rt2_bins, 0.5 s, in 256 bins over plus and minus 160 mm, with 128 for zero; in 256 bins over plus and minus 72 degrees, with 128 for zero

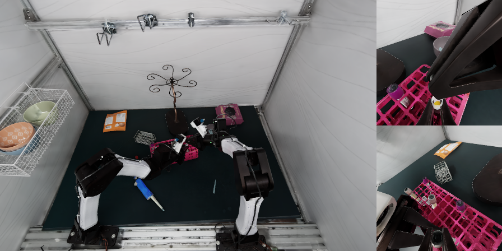R 413 -75 130, 19 91 -38, 85 -34 -41, 15. L 402 -59 85, 74 -59 -33, -63 -78 0, 11. Camera -112 -110 876, 64 5 -77, 6 -100 -1

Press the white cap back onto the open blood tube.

0 128 128 127 128 128 128 255 128 128 128 128 128 128 255
